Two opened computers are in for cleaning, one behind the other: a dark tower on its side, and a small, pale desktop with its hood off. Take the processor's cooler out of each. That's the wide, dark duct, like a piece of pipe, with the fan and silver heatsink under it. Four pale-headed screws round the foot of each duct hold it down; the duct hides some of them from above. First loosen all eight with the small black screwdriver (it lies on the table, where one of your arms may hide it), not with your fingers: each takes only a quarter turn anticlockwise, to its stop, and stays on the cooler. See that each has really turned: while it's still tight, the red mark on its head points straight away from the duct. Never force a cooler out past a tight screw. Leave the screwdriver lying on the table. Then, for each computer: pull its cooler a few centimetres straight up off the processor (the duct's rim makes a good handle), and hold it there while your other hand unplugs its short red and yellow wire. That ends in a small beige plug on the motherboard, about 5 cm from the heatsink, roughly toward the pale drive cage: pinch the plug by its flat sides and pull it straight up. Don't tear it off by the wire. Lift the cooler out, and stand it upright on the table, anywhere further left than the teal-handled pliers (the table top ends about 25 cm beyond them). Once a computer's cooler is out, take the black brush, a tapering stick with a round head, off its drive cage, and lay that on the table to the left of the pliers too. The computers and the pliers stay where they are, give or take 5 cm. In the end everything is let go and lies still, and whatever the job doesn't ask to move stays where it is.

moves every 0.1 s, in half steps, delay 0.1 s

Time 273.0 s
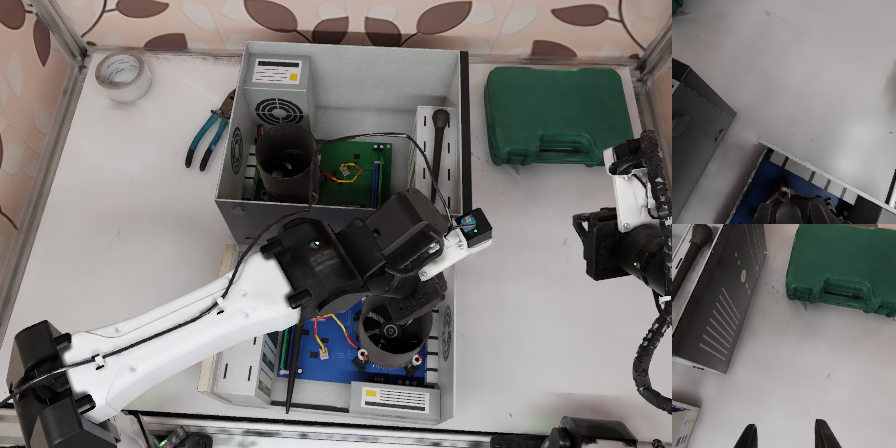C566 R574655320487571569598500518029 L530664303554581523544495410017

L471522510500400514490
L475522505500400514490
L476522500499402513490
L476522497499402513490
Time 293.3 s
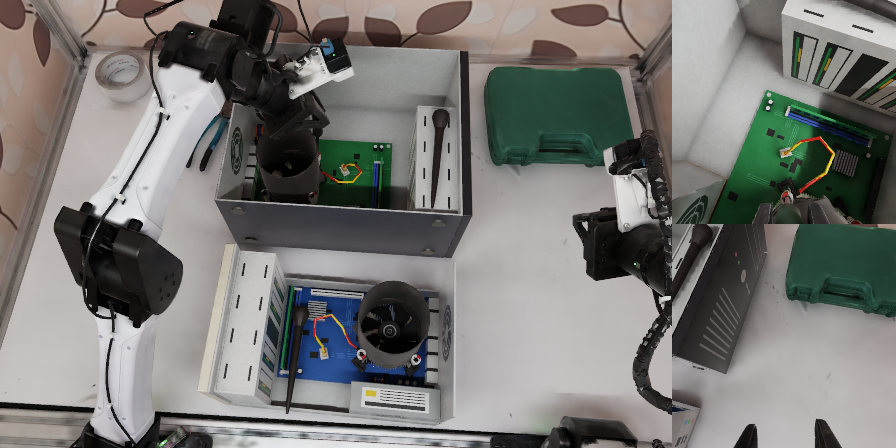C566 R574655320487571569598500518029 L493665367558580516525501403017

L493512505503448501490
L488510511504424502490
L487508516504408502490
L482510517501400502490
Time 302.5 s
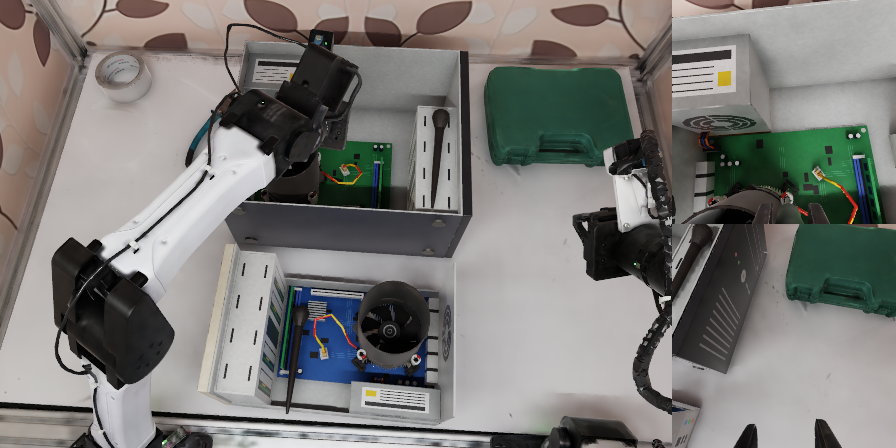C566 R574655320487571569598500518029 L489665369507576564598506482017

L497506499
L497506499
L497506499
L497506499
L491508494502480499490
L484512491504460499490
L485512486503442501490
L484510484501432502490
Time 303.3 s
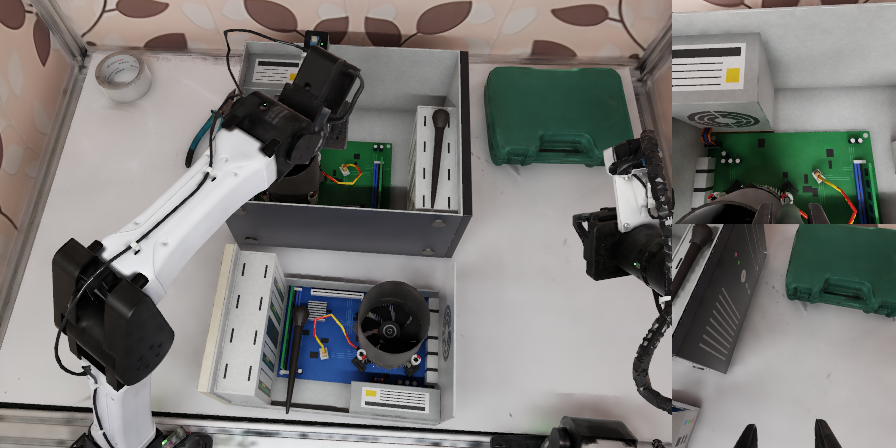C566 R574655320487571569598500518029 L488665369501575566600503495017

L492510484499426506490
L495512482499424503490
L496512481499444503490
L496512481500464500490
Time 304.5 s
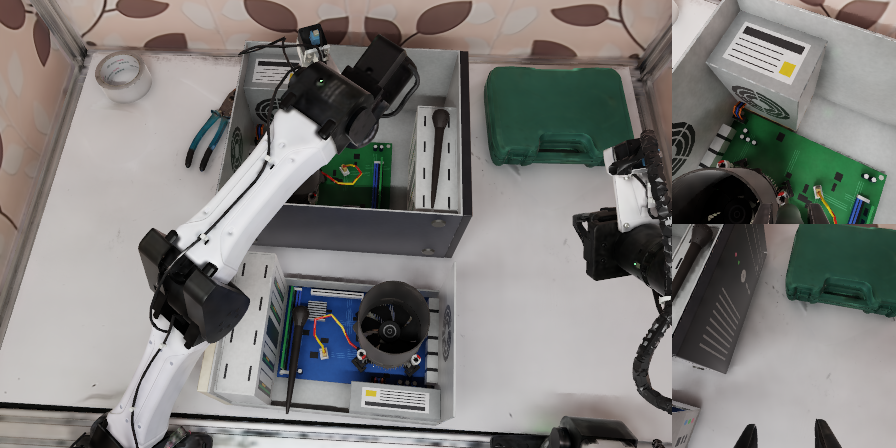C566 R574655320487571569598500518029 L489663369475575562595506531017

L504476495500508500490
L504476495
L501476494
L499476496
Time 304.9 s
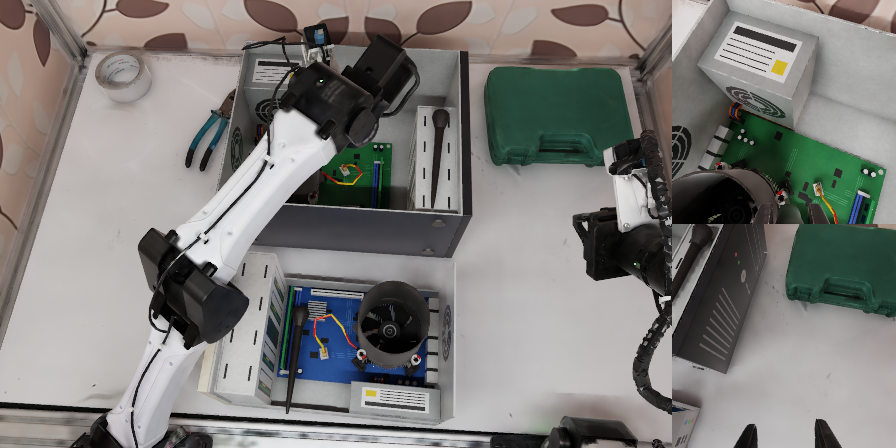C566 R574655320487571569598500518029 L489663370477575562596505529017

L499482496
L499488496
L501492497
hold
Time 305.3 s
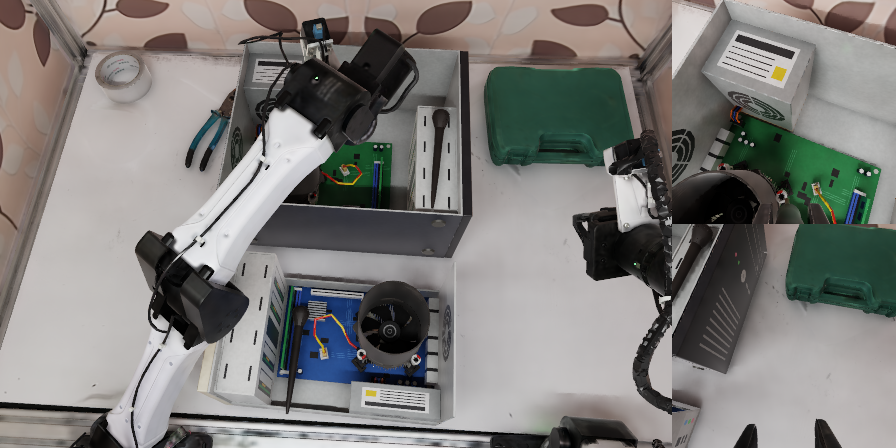C566 R574655320487571569598500518029 L489660369478575563596505528017

hold
hold
hold
L501496512502510499490
L498488526501522497490
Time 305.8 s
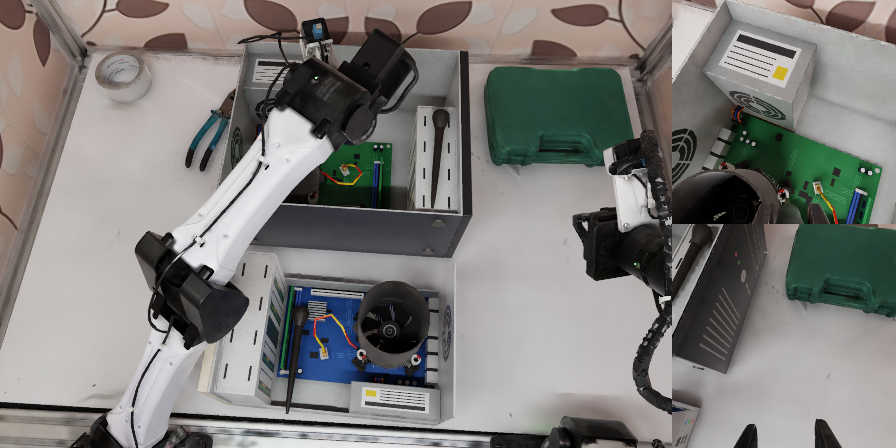C566 R574655320487571569598500518029 L489661369478575563596506527017

L495486528499532496490
L489464530503538491490
L488454528507550486490
L486456533508560487490
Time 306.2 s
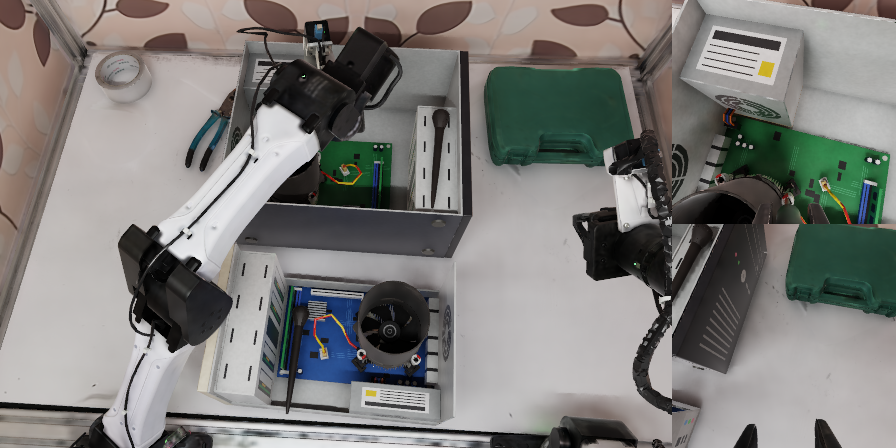C566 R574655320487571569598500518029 L488664371489579560599507510017

L478458539508578487490
L470458545510592486490
L455460540513600487490
L443460537517604489490
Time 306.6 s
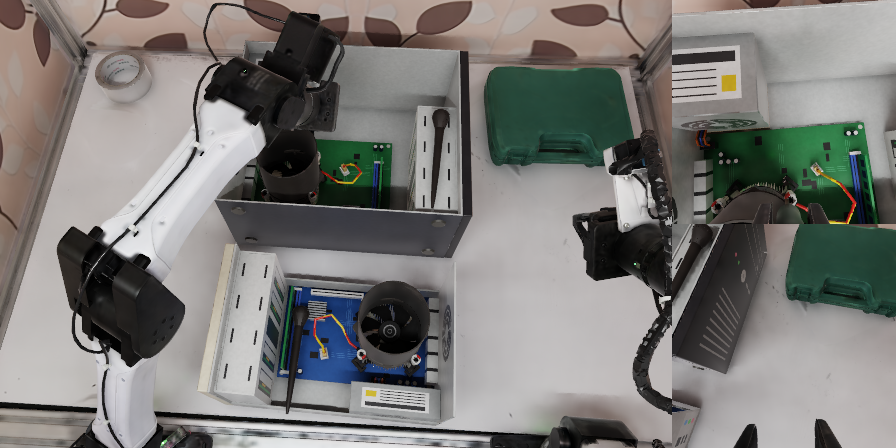C566 R574655320487571569598500518029 L487664373523582552595493469017

L431460530522602493490
L428462522522602493490
L466466492515600487490
L495478472510596483490
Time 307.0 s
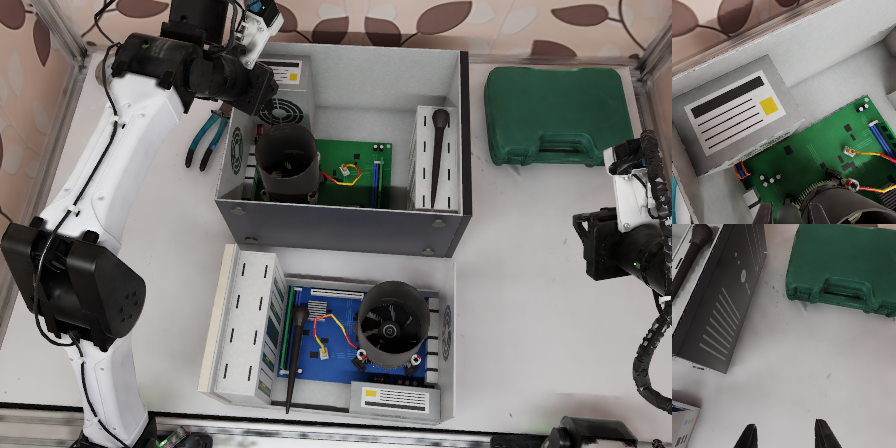C566 R574655320487571569598500518029 L469658381544578545575496434017

L507502457503584486490
L502510457498572487490
L497506461498556487490
L496504462495546486490
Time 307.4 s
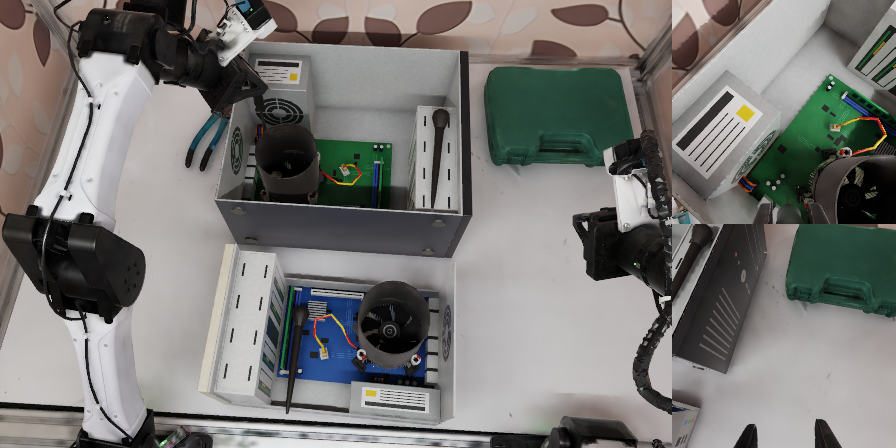C566 R574655320487571569598500518029 L469659378559576528548496412017

L505506453495540486490
L512510453495536486490
L515518461494526487490
L512520472495518489490
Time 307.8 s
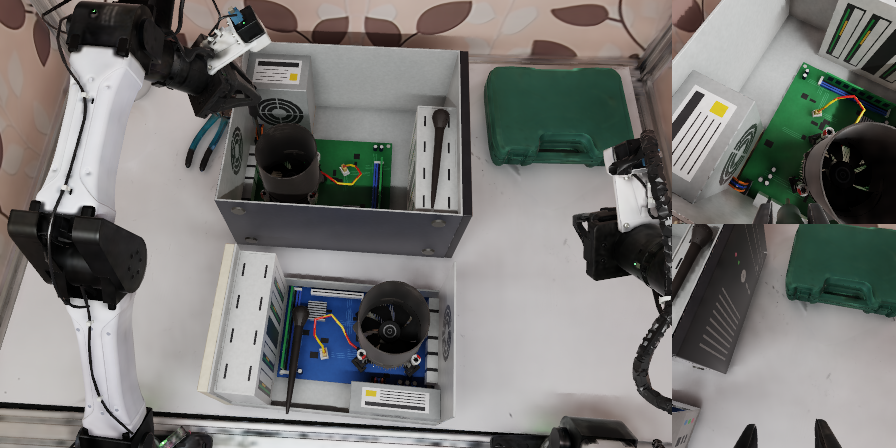C566 R574655320487571569598500518029 L468661373564575517533494406017

L509508484498510489490
L508492490501506487490
L509476496505504487490
L508474494505504487490
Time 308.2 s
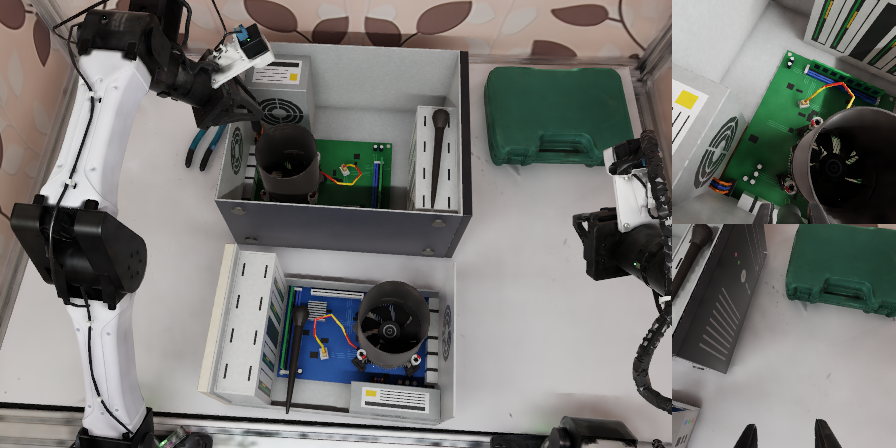C566 R574655320487571569598500518029 L468666371564576513530491405017

L508470494507504488490
L507470493504504488490
L505470494505502489490
L504474495504502492490
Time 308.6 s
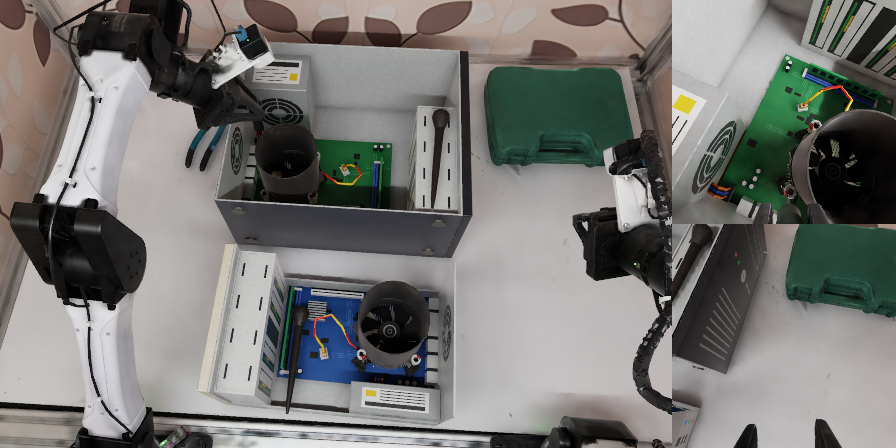C566 R574655320487571569598500518029 L469665371566574513529490405017

L507478495504502495490
L506488498
hold
hold
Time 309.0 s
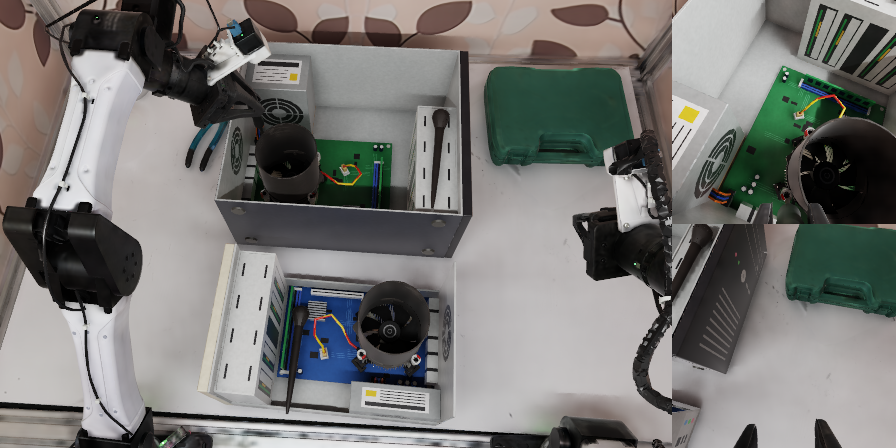C566 R574655320487571569598500518029 L469662371568572513528491404017

hold
L501504502
L500508500
L499510498
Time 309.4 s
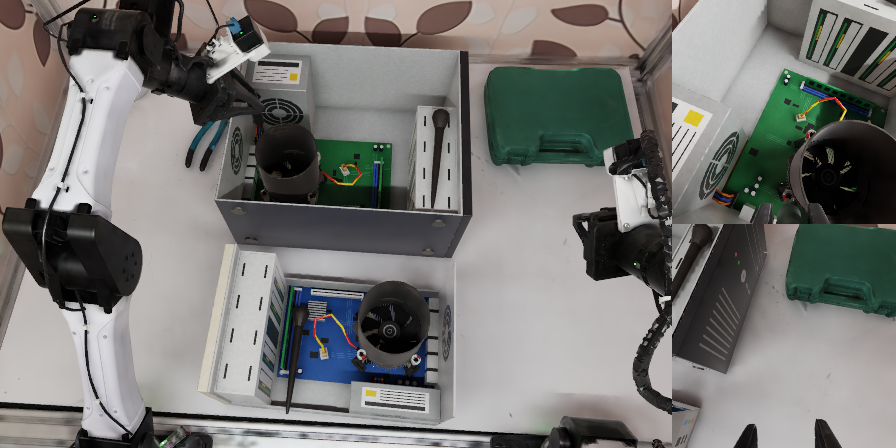C566 R574655320487571569598500518029 L469661371569571514528493404017

L497512499
L497512499
L498512501
L498510501
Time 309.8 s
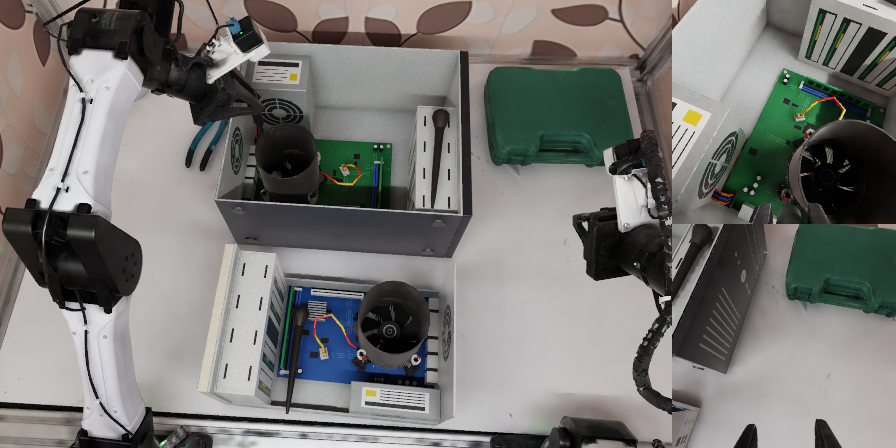C566 R574655320487571569598500518029 L469661371568572514528492404017

L498510501
L499510503
L502510503
L502508503496498501490
L503508505
L506508505
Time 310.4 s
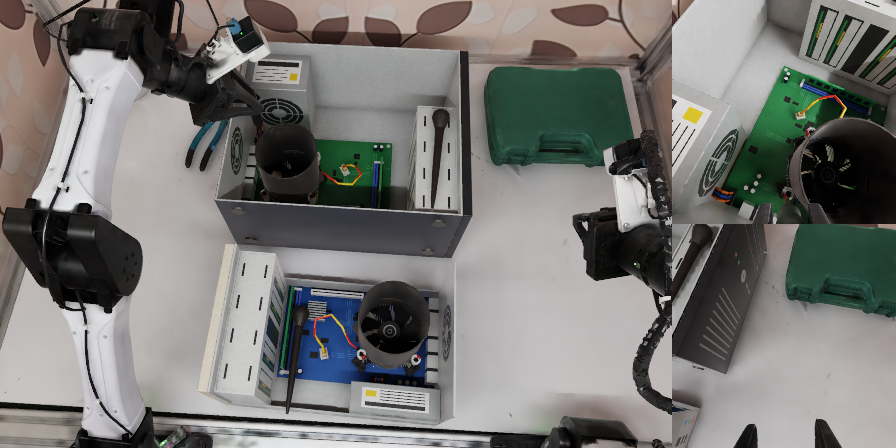C566 R574655320487571569598500518029 L469661371568572514528492404017

L508508504496500501490
L507512503
L506516501
L504520499
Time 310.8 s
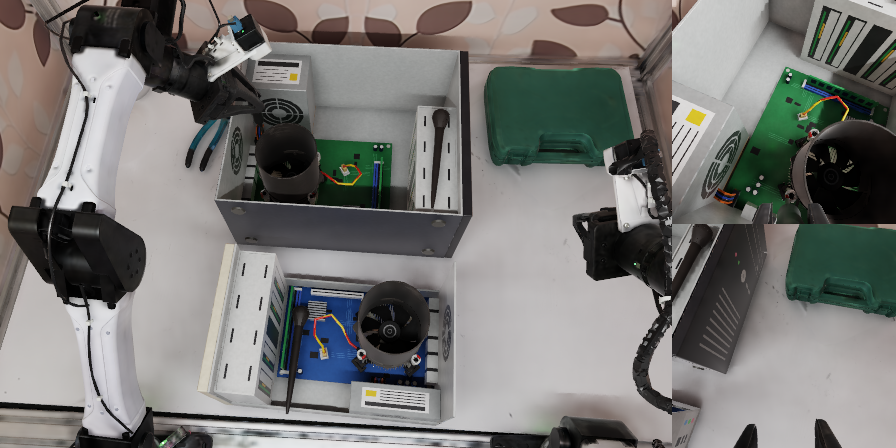C566 R574655320487571569598500518029 L469661372568572514528492404017

L504524499
L506520501
L504516499
L502514499
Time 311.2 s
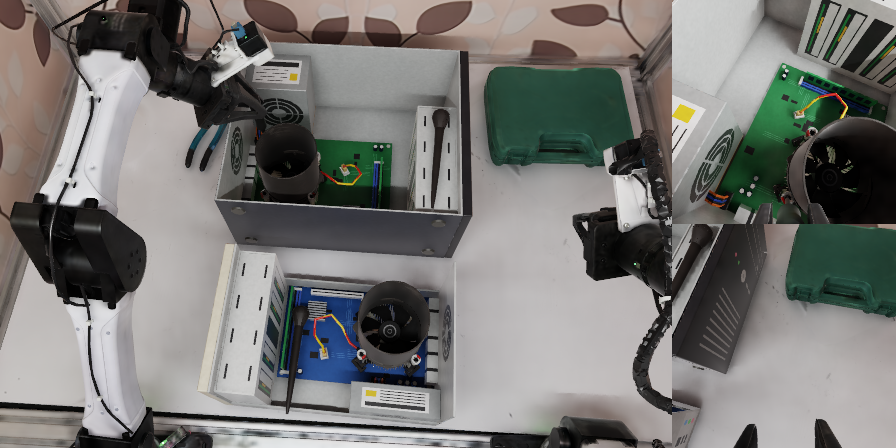C566 R574655320487571569598500518029 L470665371569572512527489404017

L499514498
L499514498
L498514501
L498514501
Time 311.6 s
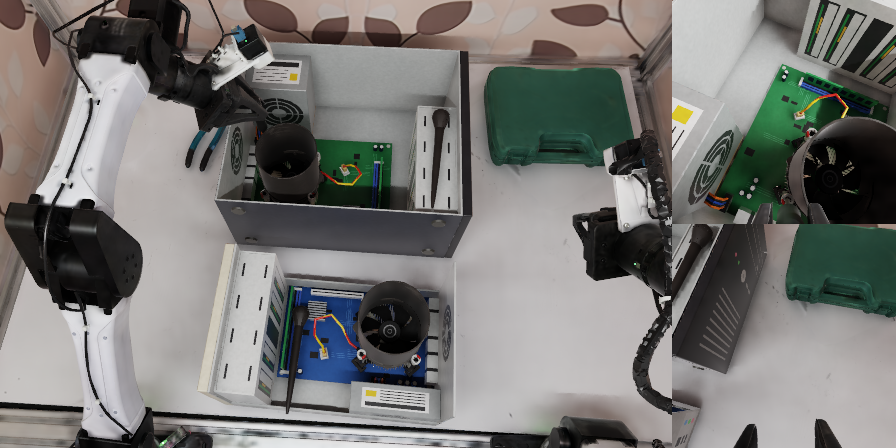C566 R574655320487571569598500518029 L470665371569571513527491404017

L498514501
L495514503495472503490
L493514507493448505490
L488512511492428506490
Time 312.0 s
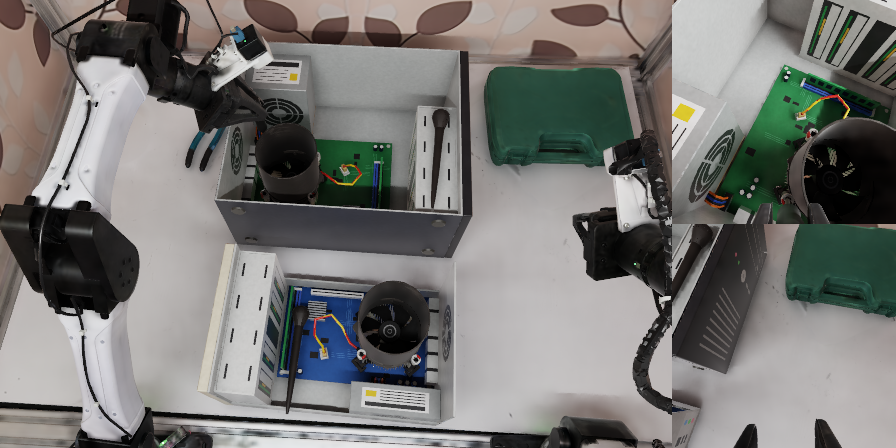C566 R574655320487571569598500518029 L470665371568571519534492407017

L487512516488416508490
L481512515486410507490
L477512513485406506490
L475512510483404507490
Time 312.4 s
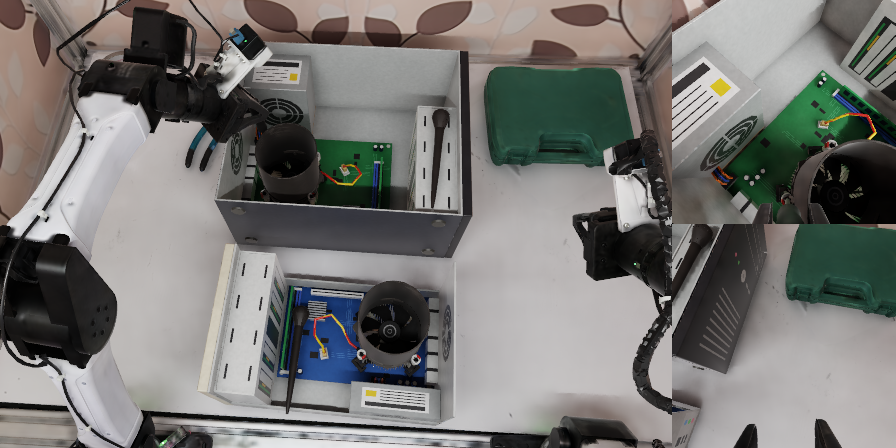C566 R574655320487571569598500518029 L469665372555573540566491425017

L475512505483402507490
L473514499482400505490
L471514493482400505490
L472514488481402504490
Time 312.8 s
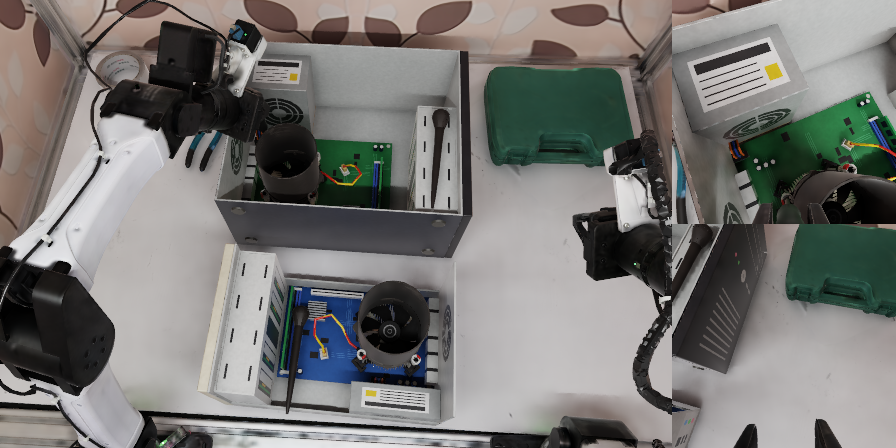C566 R574655320487571569598500518029 L468665373532577555591491460017

L475514481481402504490
L480514477479404502490
L484516477479406502490
L489518476479406502490
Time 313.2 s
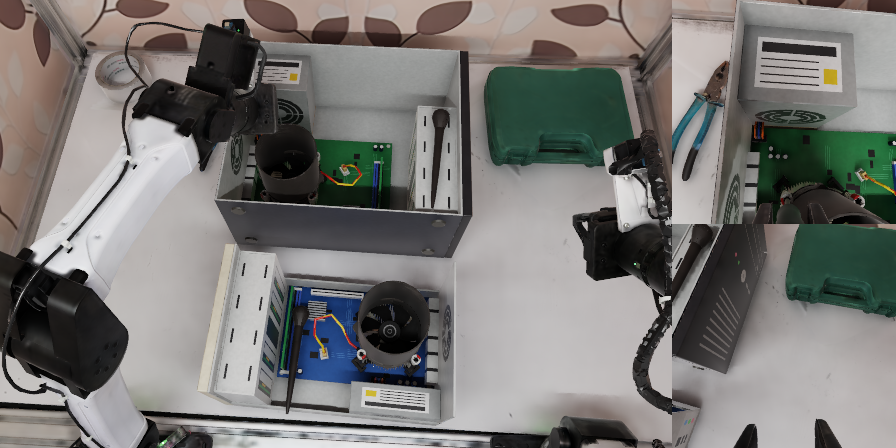C566 R574655320487571569598500518029 L466665373504580560600492504017

L493518476481406501490
L495514475486418500490
L498512472487432499490
L499506474491450497490
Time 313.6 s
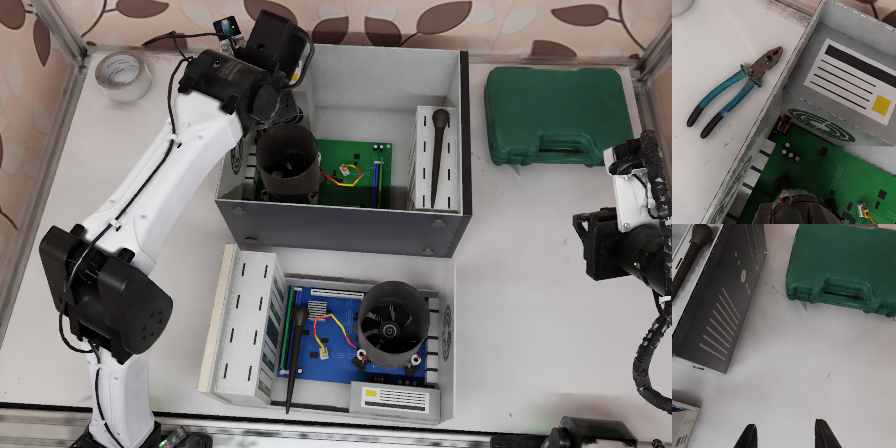C566 R574655320487571569598500518029 L464665373480582553590495542017

L500500476491464497490
L501490477492476496490
L505484479493484497490
L497482488497490502490
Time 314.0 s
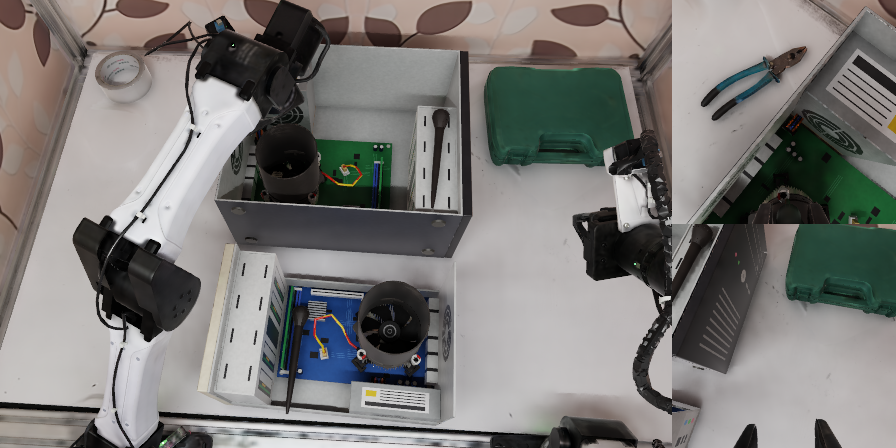C566 R574655320487571569598500518029 L464663372474584548583494555017

L489486498501494504490
L492494498501496504490
L492498498501496504490
L492498498501496504490
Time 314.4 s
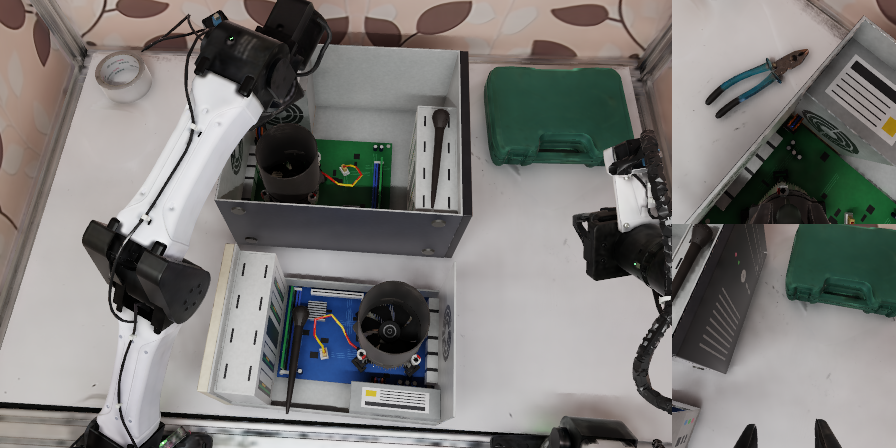C566 R574655320487571569598500518029 L464661372474584548583494556017

L493498500501496504490
L493498500
L493500500
L493502500
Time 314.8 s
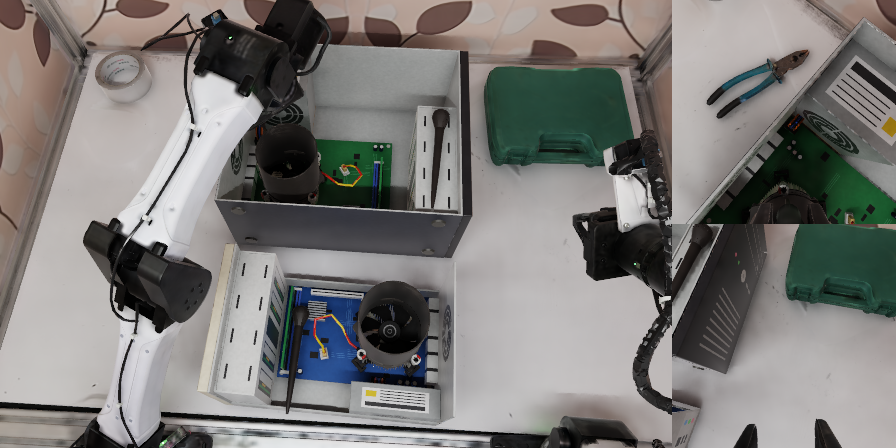C566 R574655320487571569598500518029 L464661372473584548583495556017

L496502501
L497502502
hold
hold
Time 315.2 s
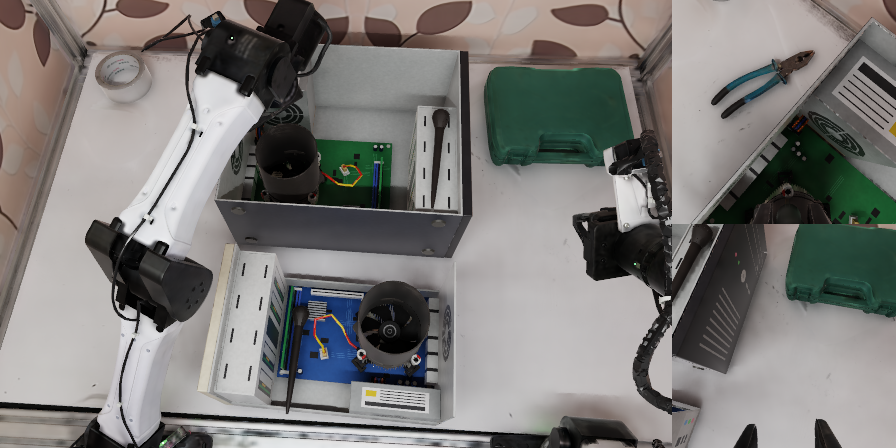C566 R574655320487571569598500518029 L463662372471584547582496557017

L500494500
L500494500
L502496499
L502496499
L500494500503504501490
L497492502504508499490
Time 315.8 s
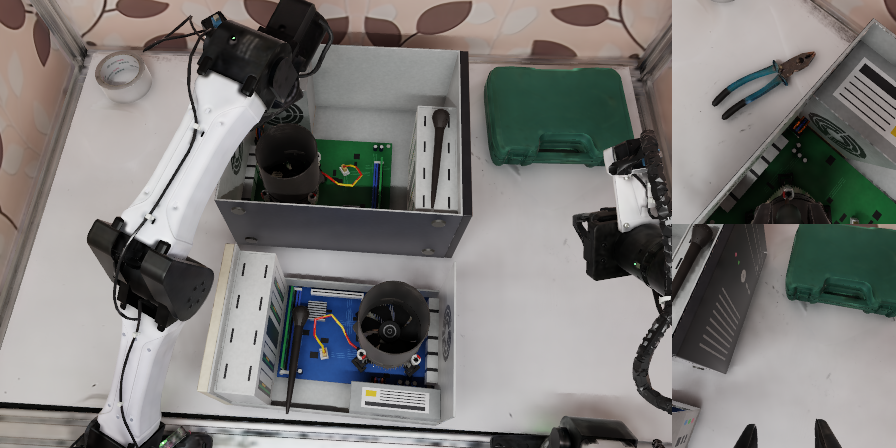C566 R574655320487571569598500518029 L463662372470583547582497557017

L494484502507514500490
L493466505511520498490
L495464506513528498490
L496462508515534494490
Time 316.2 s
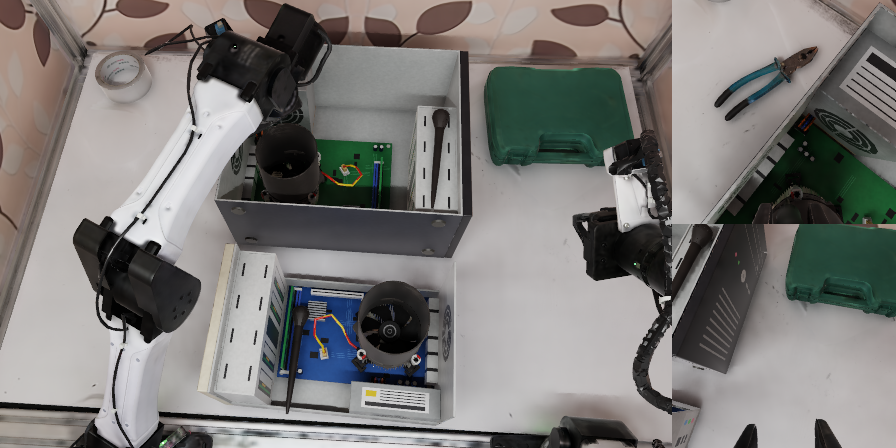C566 R574655320487571569598500518029 L463664371471582549586500551017

L496466505514540493490
L498462508515546490490
L502464506517556489490
L507468503517566489490
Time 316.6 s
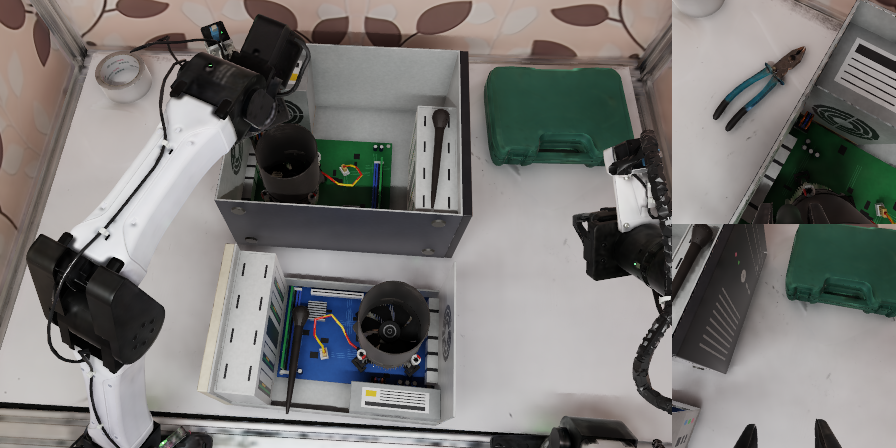C566 R574655320487571569598500518029 L460663368481582554594499535017

L507468495518582488490
L509464496523596487490
L515460490524612486490
L523456484527624486490
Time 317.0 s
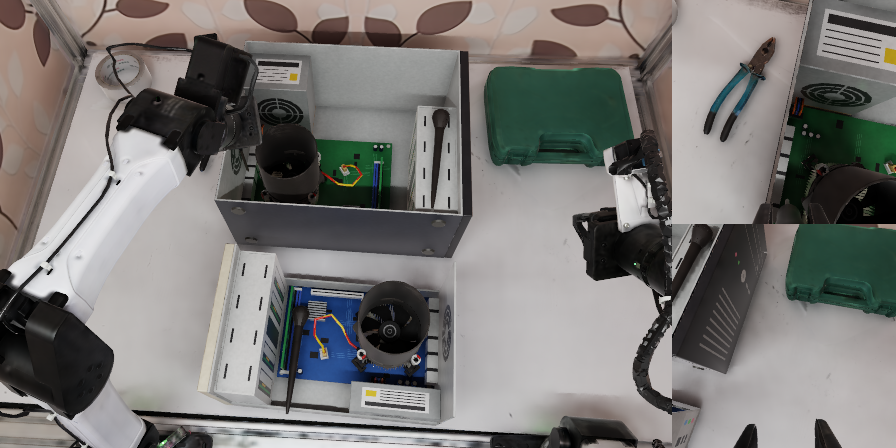C566 R574655320487571569598500518029 L456664364505582558600495499017

L536456475528632488490
L536462464529636490490
L535464455529634493490
L532468447528630491490
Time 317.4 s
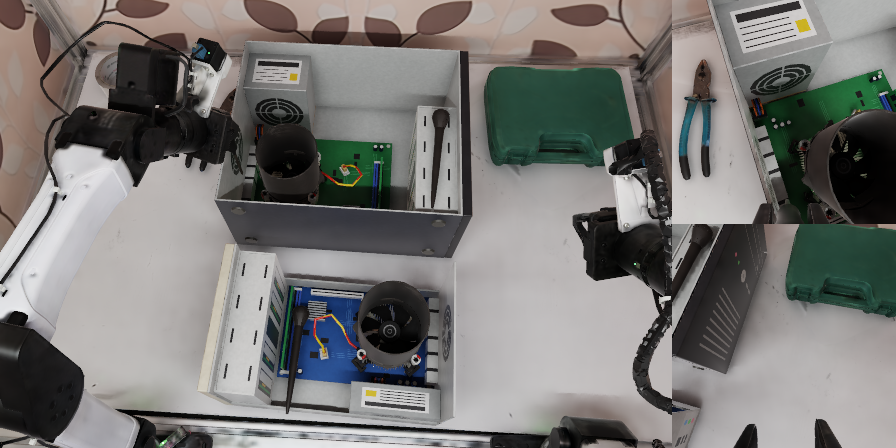C566 R574655320487571569598500518029 L458662361541577550583492444017

L532472444524618493490
L534478450520606491490
L536486449515594490490
L534490448512586489490
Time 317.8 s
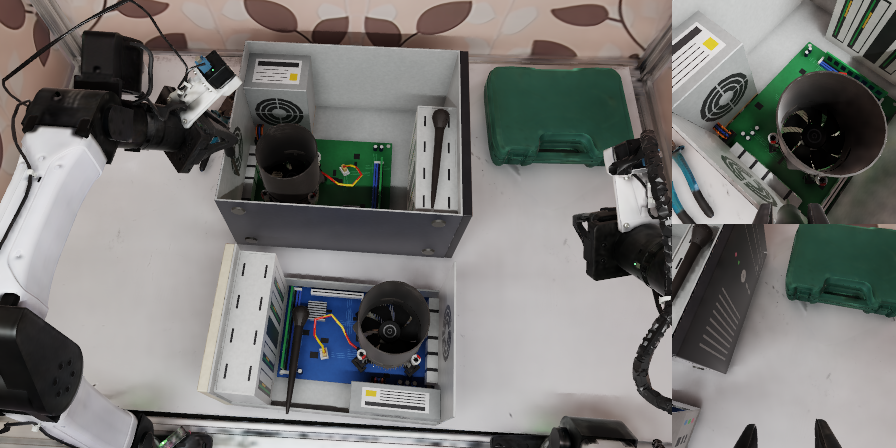C566 R574655320487571569598500518029 L460660356560574530546499411017

L528488449509578489490
L525486452508572487490
L524488457507566488490
L525490459504562488490
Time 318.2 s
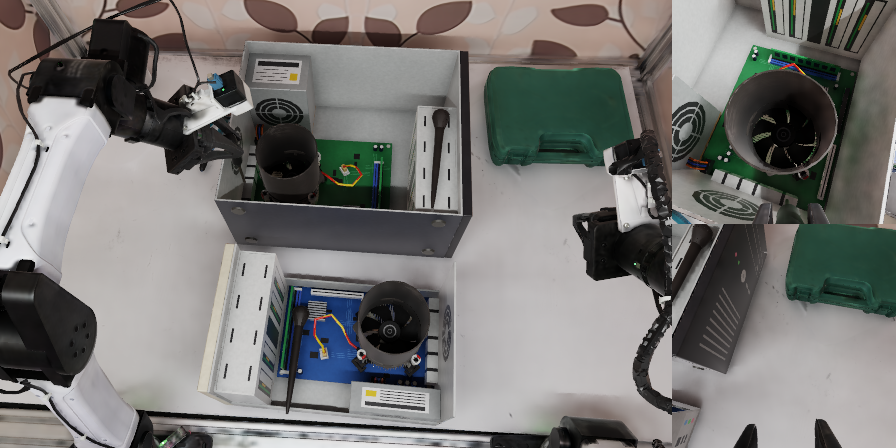C566 R574655320487571569598500518029 L463660351565575512513504401017

L529494468503554486490
L534498475500546486490
L531506479497534485490
L529510483496526483490
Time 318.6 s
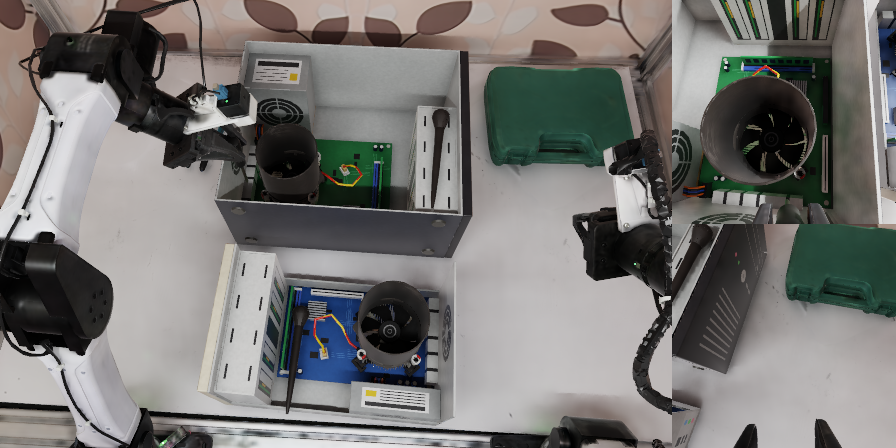C566 R574655320487571569598500518029 L465662350565576500492507401017

L523502484496516483490
L519494489496510483490
L518488490495506482490
L518488490493504483490
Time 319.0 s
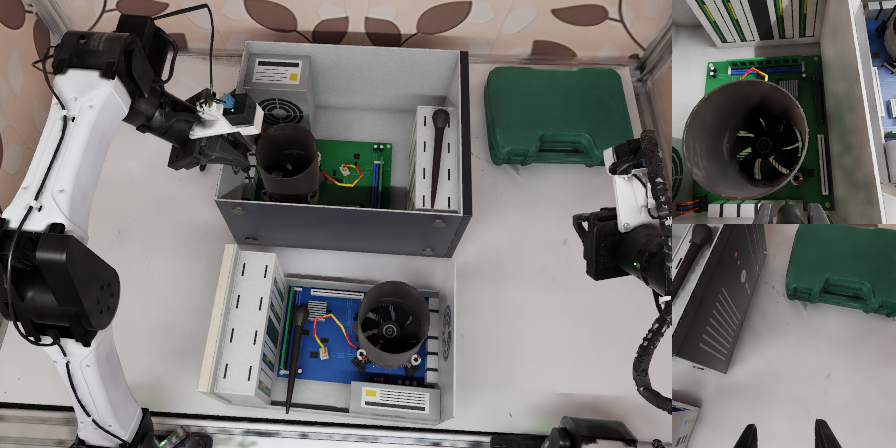C566 R574655320487571569598500518029 L466663349565576497487508401017

L518488490493504483490
L518488490493504483490
L516490492494504485490
L514490495497502488490
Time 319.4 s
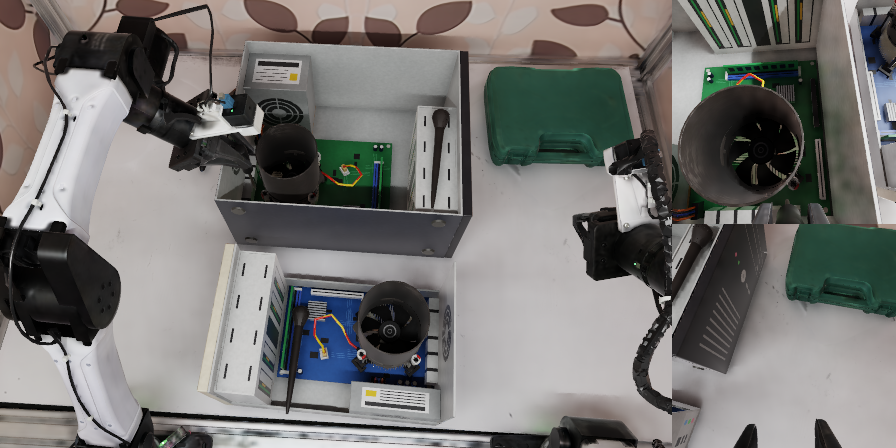C566 R574655320487571569598500518029 L467663348567574495485506401017

L508490497499500491490
L504492499
L503496501
L500498500
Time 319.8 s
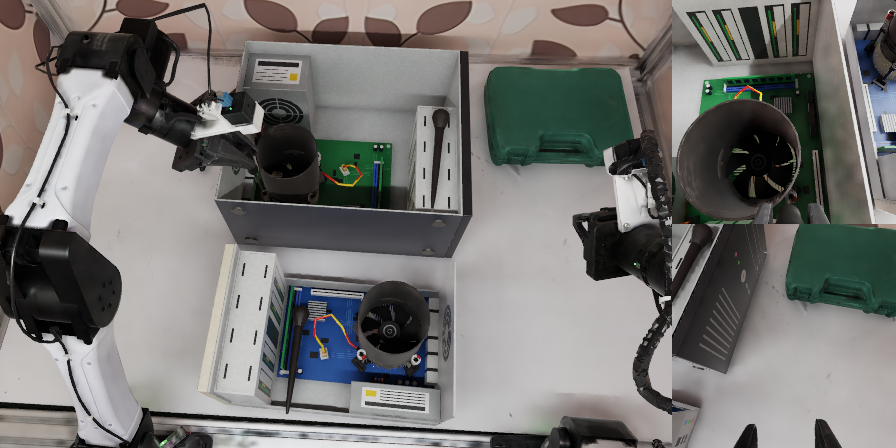C566 R574655320487571569598500518029 L468662348570571494485506401017

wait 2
L499500498
hold
L499500496502500499490
L501500494
L501502494
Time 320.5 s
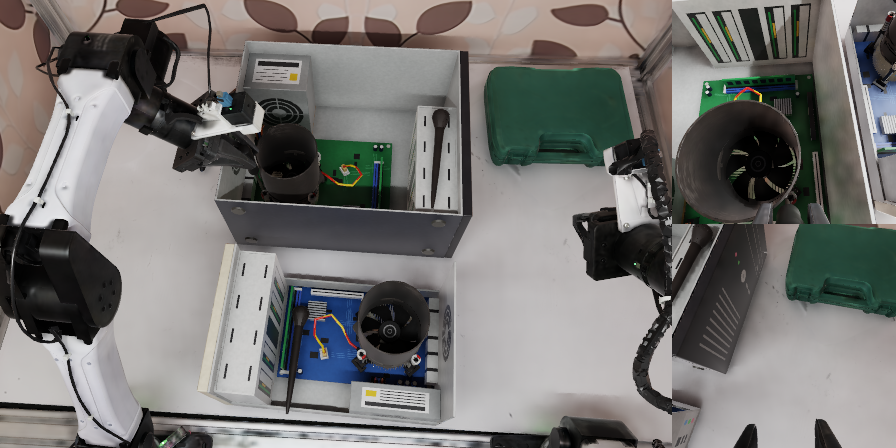C566 R574655320487571569598500518029 L468663347571571493485505401017

L502500496
L501500497
L499500498506500498490
L499502498
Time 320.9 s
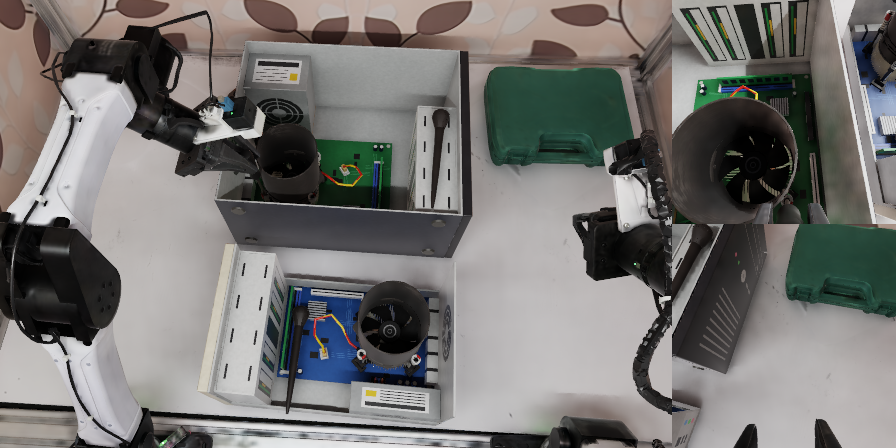C566 R574655320487571569598500518029 L469665347571570493485505401017

L499506498
L502512499
L502516499
L500516500
